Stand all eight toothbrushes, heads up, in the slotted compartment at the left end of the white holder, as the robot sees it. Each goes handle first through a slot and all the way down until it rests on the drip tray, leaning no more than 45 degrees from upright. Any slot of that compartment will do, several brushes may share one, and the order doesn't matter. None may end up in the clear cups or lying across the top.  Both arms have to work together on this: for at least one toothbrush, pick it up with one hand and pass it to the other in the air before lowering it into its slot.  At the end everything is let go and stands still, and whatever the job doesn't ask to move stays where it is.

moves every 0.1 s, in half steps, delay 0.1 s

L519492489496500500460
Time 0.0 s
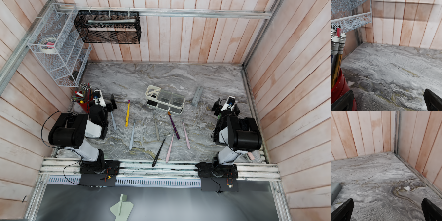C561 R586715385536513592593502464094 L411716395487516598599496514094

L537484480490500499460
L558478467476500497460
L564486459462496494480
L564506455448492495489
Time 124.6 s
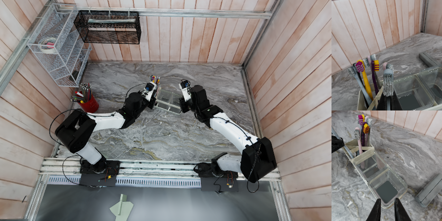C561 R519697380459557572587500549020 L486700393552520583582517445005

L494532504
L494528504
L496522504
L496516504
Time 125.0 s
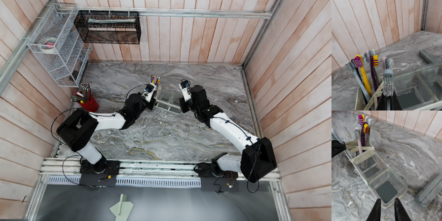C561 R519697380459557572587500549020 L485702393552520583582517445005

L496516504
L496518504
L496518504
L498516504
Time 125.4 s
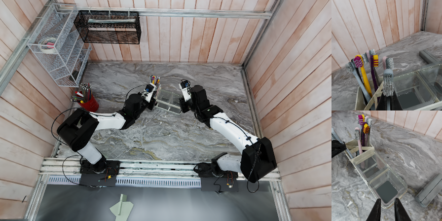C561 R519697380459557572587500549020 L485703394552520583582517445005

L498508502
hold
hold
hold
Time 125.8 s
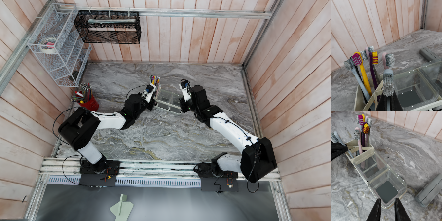C561 R519697380459557572587500549020 L485704394552521583581518444005

hold
L500500500500498502515
L500500500500498502515
L500500500498498502512
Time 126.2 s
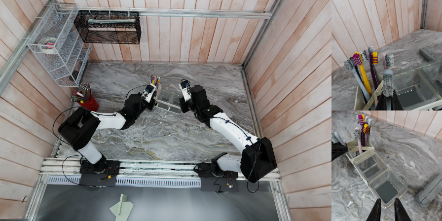C561 R519697380459557572587500549020 L485704394552521583581518444018

hold
L498502494
L493502490
L485502479496498502500
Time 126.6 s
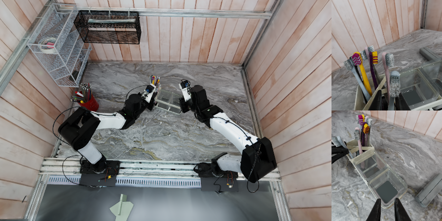C561 R519697380459557572587500549020 L485704394552521583581519444019

L476500469494498504500
L470478455498498500500
L467458450504500496500
L471456449502500496521
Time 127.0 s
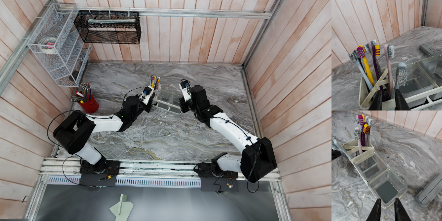C561 R519697380459557572587500549020 L480702388552522583581519445019

L476462453500500498521
L478468455498500502512
L473478451494500504500
L474484455494498504500
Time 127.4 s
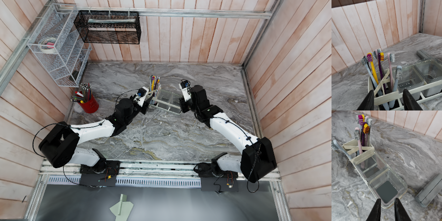C561 R519697380459557572587500549020 L477694382553518583581519445039

L476490459492498504500
L485504473492498504500
L491516484492498506500
L496520492492498504500
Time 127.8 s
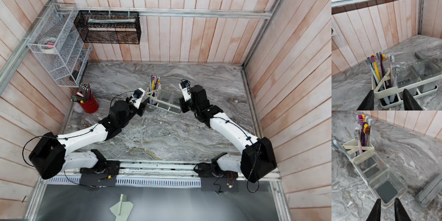C561 R519697380459557572587500549020 L474690378552518583581519445039

L498518492492500504500
L498512492
L500510494
L500504494
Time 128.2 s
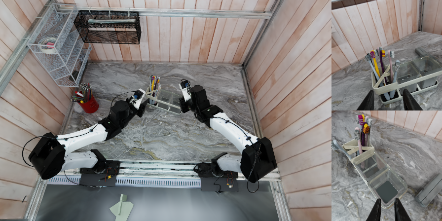C561 R519697380459557572587500549020 L474692377552521583581520445039

L500498496
L500496498
hold
hold
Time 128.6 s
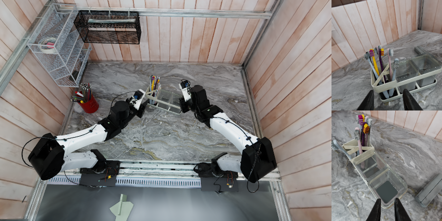C561 R519697380459557572587500549020 L474693377552522583581519444039

hold
hold
hold
hold
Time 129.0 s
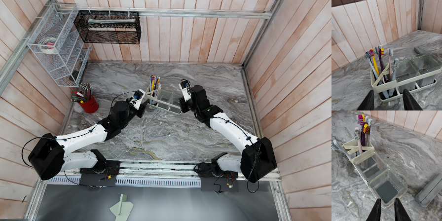C561 R519697380459557572587500549020 L474693377552522583581519444039

hold
hold
hold
hold
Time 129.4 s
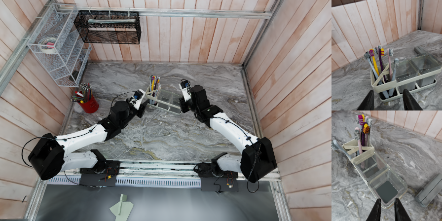C561 R519697380459557572587500549020 L474693377552522583581519444039

hold
hold
hold
hold
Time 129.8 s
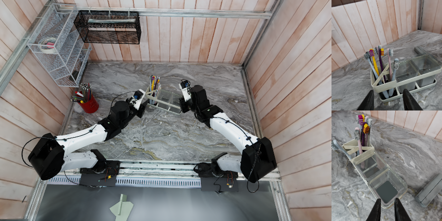C561 R519697380459557572587500549020 L474693377552522583581519444039

done
